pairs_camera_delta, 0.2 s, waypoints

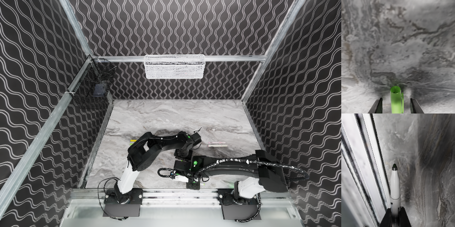R 113 370 762, 1 63 77, 14 -77 62, 9. L 76 288 900, 1 63 77, 95 24 -21, 34. Camera 899, -1 -63 -77

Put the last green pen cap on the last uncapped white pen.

R: position x=+0 y=+0 z=+0 grip=-9 | L: position x=+0 y=+2 z=+3 rotation rx=-0.1 ry=-0.1 rz=+0.2 grip=-1
